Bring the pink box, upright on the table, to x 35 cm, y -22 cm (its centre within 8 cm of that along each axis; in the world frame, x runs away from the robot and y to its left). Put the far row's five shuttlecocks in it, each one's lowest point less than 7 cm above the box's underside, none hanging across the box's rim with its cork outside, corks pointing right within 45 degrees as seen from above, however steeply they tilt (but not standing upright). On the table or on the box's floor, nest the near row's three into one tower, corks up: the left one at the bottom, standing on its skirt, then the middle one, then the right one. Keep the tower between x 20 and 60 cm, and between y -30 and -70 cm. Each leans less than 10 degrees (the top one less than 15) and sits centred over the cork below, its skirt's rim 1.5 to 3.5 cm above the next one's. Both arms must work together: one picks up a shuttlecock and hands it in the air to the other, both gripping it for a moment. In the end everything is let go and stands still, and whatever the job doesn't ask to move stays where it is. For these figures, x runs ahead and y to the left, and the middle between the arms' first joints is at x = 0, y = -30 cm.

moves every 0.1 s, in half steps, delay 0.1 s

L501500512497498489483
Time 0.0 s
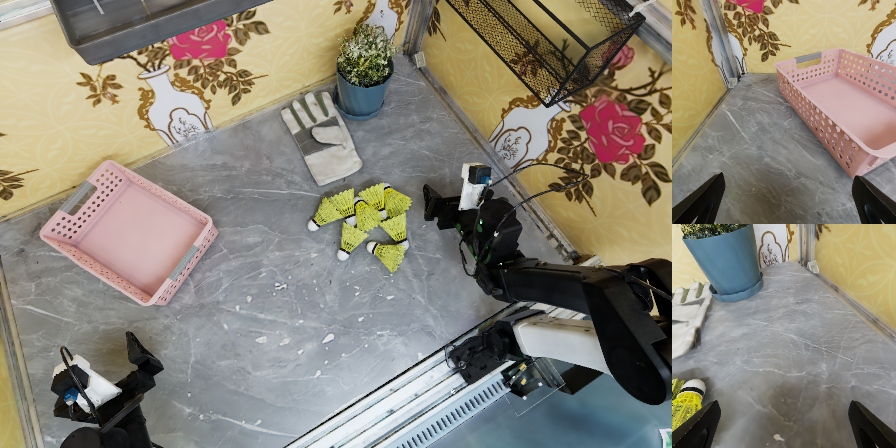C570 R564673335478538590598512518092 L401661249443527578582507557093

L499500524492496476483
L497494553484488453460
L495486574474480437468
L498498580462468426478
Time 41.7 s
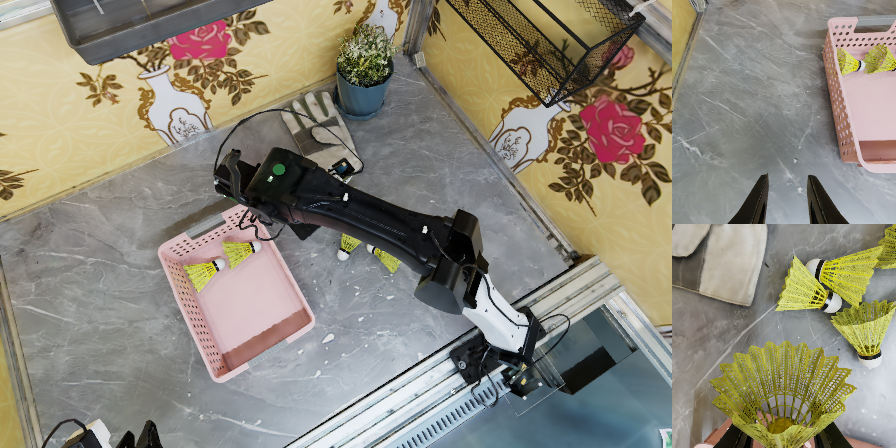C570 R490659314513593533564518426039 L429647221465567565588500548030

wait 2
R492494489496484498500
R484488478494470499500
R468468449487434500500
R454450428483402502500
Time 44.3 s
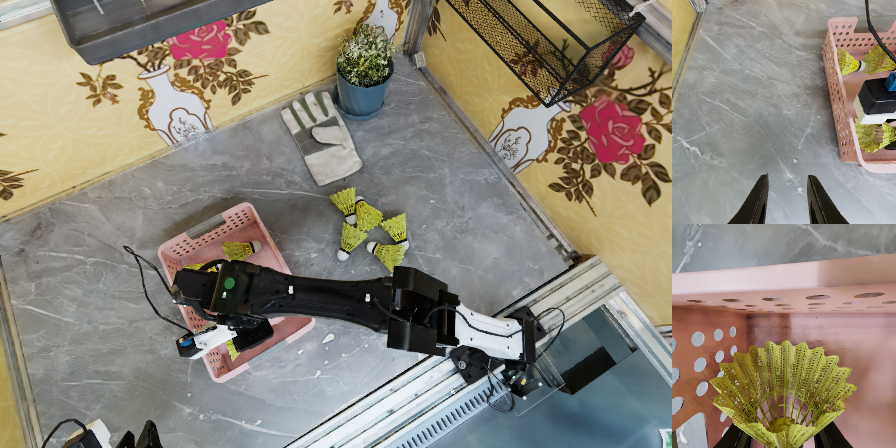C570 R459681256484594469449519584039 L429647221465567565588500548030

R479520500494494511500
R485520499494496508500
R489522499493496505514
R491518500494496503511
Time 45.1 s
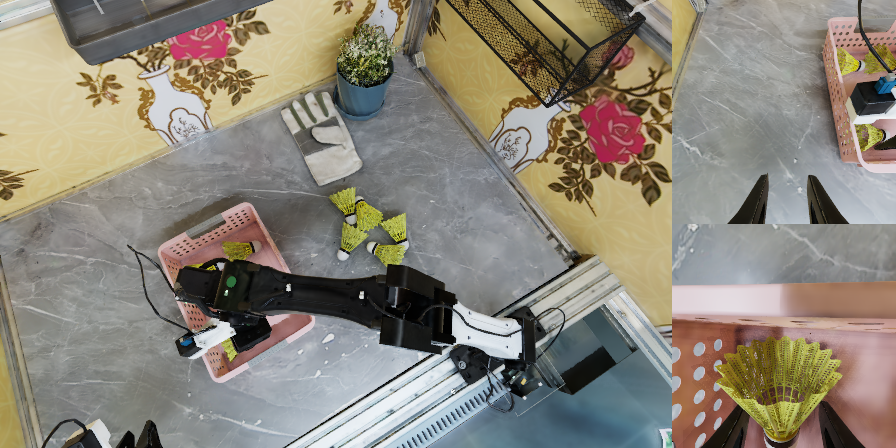C570 R456684256480592466445518581050 L429647221465567565588500548030

hold
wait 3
R504486502
R504470505
R509428509503504499500
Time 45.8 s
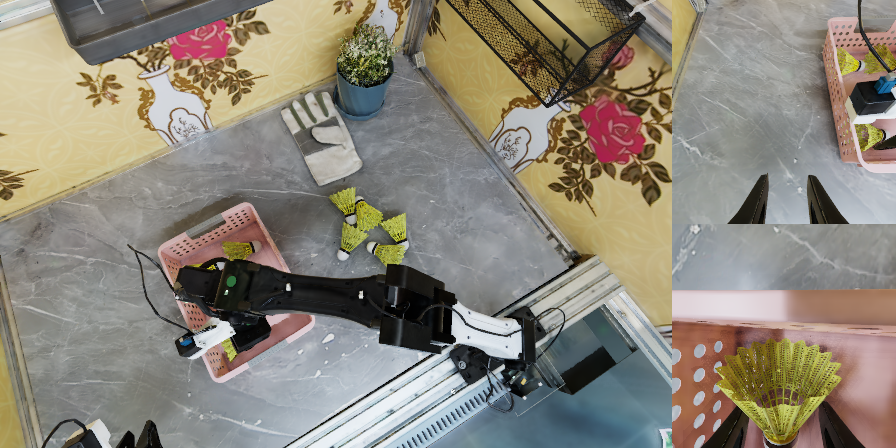C570 R456684256480592465444519581050 L429647221465567565588500548030

R508388515504504502500
R520362531508520502504
R538354545512534499500
R572372574515558488515
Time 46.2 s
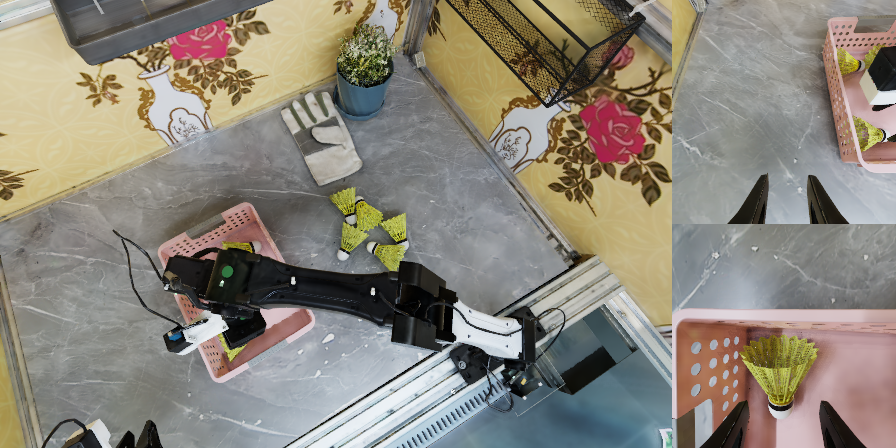C570 R456672258477591466447517583052 L429647221465567565588500548030

R588378598520578483512
R604400620522592480516
R612422631524600476510
R615448635523604478508
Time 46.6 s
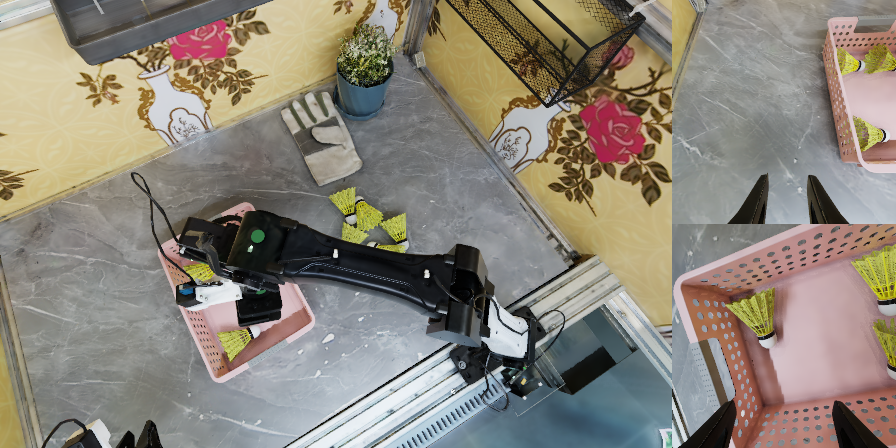C570 R468657273476595481479514597072 L429647221465567565588500548030

R615464635524608483500
R616478636526610489500
R606480637531610496500
R597492639537610503500
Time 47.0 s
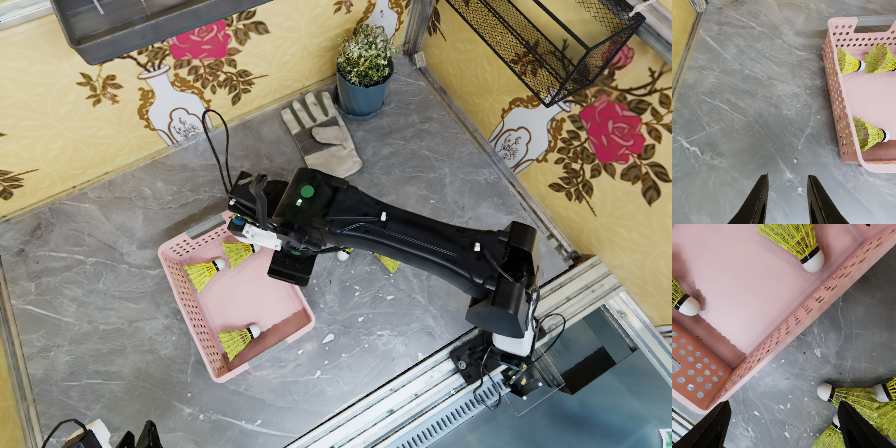C570 R487656292485599498531506595077 L429647221465567565588500548030

R589508640540608505500
R583520634541606508500
R577522633542602511500
R556508608541582512500
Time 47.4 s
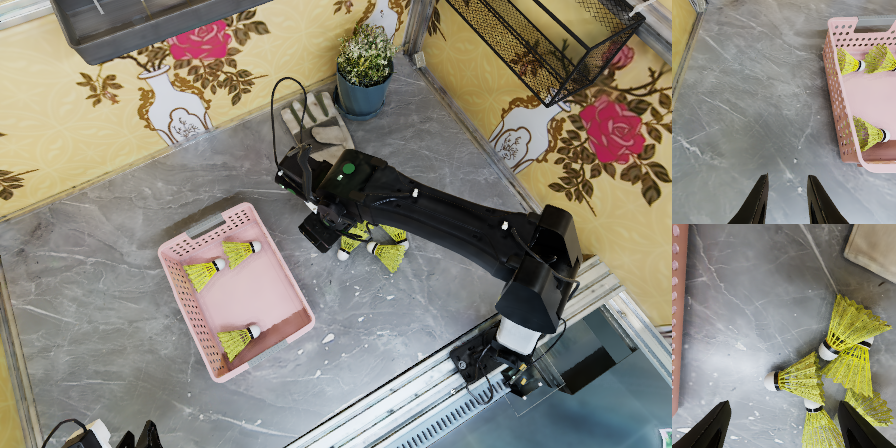C570 R504664310494599516574494567077 L429647221465567565588500548030

R538490588538564513500
R512470558532540512500
R500460538526524511500
R499458527522516509500
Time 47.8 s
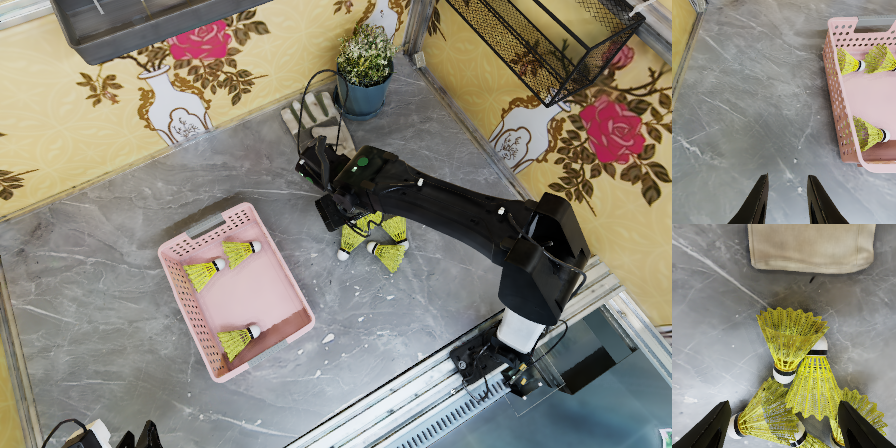C570 R510670320499597526590489543077 L429647221465567565588500548030

R500460521519512508500
R502460517518508505500
R503460515516508504500
R504466514514506503500
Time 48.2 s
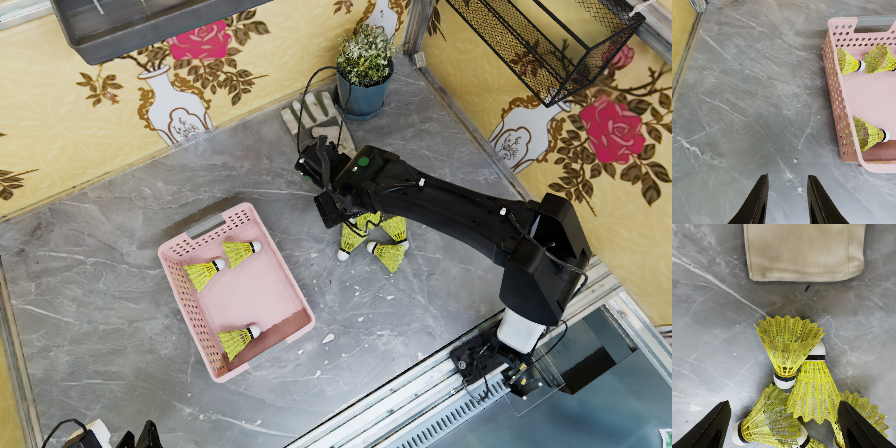C570 R510668321498596529591490539077 L429647221465567565588500548030

R503478511510504503500
R501492507
hold
hold
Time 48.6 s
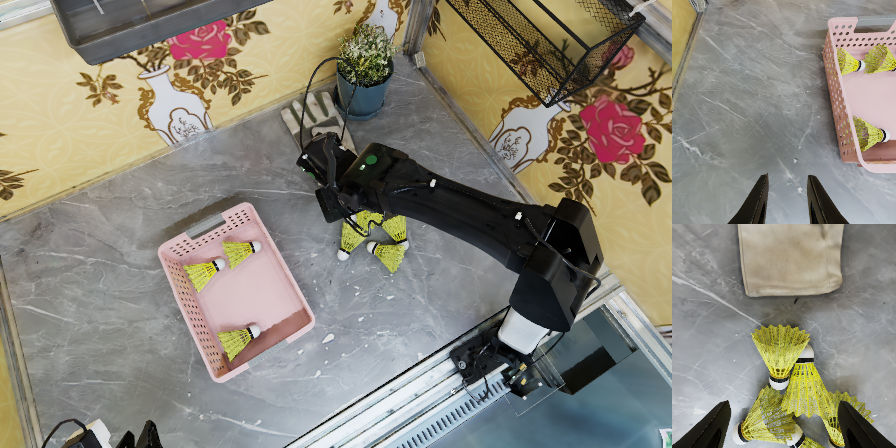C570 R510664323497594535592489537077 L429647221465567565588500548030

R501504498
R499504497
R499504497
R499504497
R499504497
R501504498
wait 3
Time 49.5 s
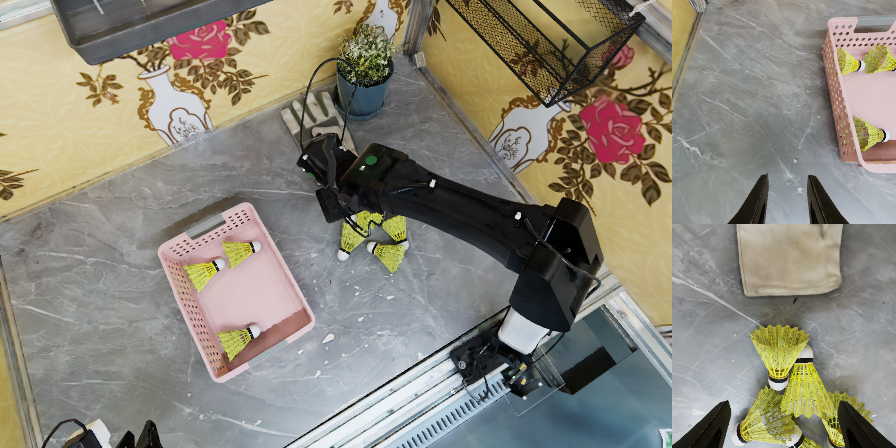C570 R511664323498594535592489537077 L429647221465567565588500548030

hold
R488528519505508494500
R478552538511516488500
R475576548508514489500
R473582547507510495500
R487564538504506500500
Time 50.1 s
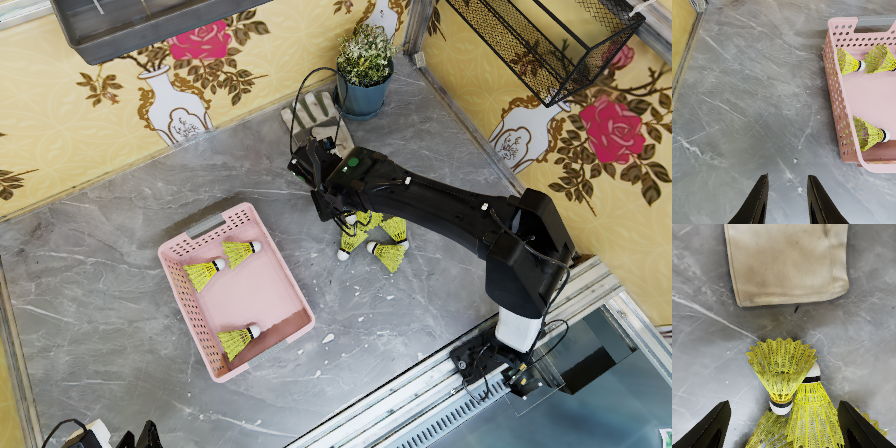C570 R508673327504593536593484533077 L429647221465567565588500548030

R492546532505504503500
R504542527503504499500
R510546519500502496500
R510538512499500493500
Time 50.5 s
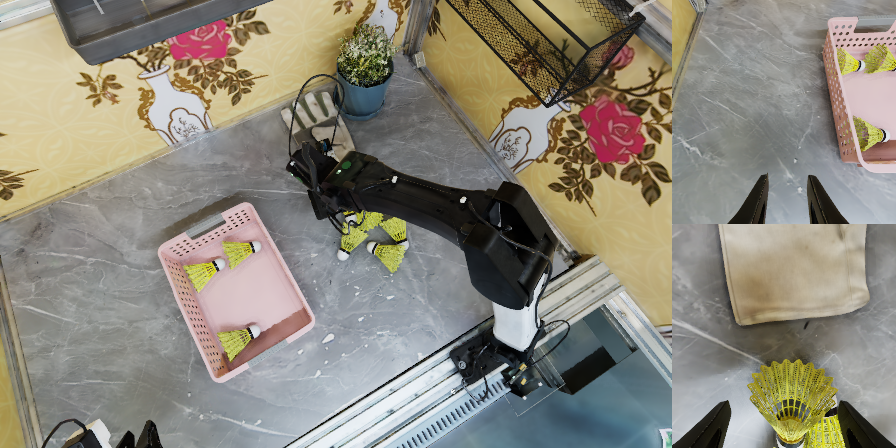C570 R507679330502593538594485531077 L429647221465567565588500548030

R511530506497500492500
R507520504499500493500
R507518504499500493500
R507516504499500493495
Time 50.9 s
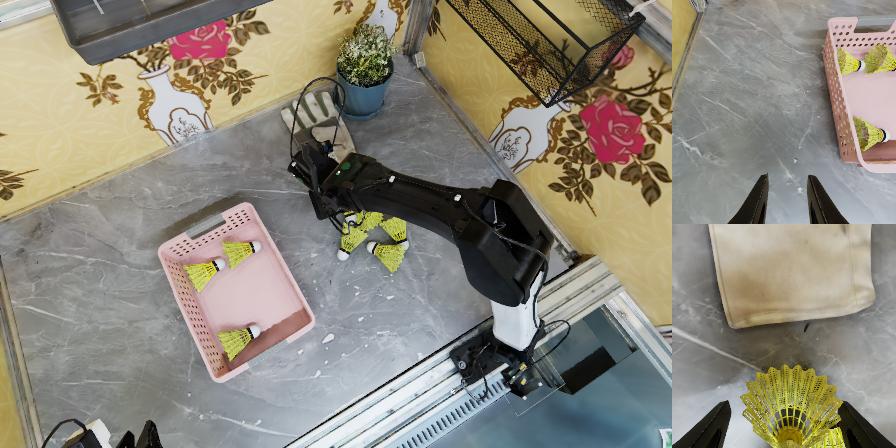C570 R507681331503593537594485531077 L429647221465567565588500548030

R509518505499500493495
R507514504498500495494
R504506505499500497494
R503500504501500498494
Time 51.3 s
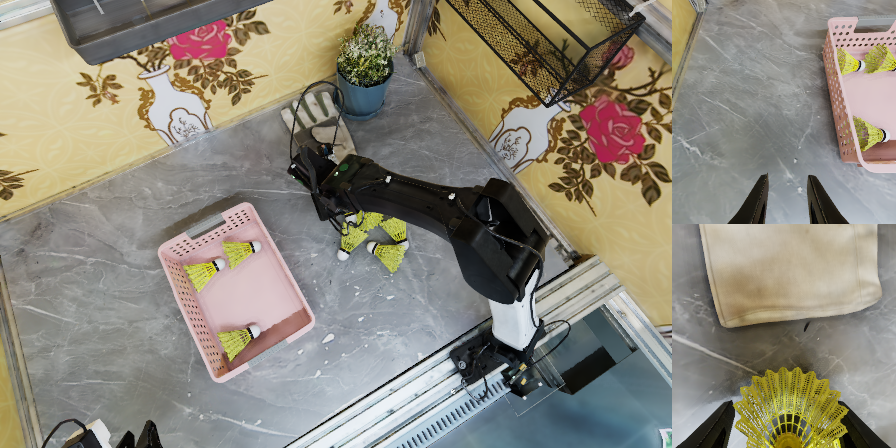C570 R508683331505593536594483531070 L429647221465567565588500548030

R501496503500500500494
R499496502500500500494
R497498501500500500494
R497498501500500500494
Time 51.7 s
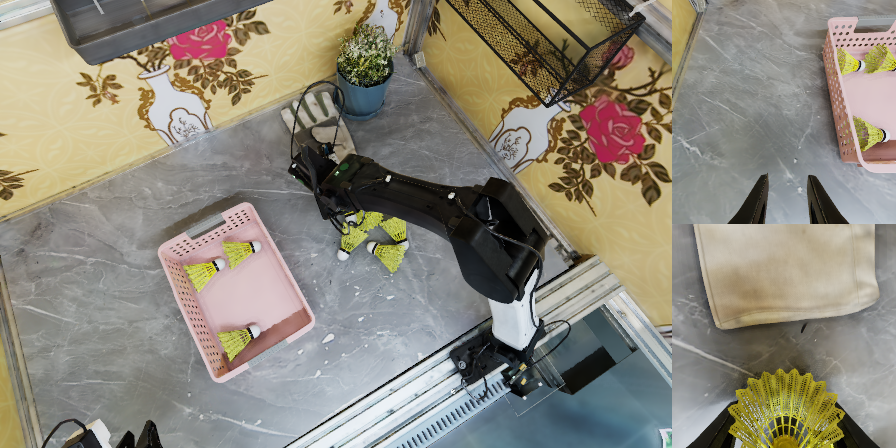C570 R508683331506593537593482531061 L429647221465567565588500548030

R498498499500500500494
R500498500500500500495
R500498500500500500495
R494482499500500500507
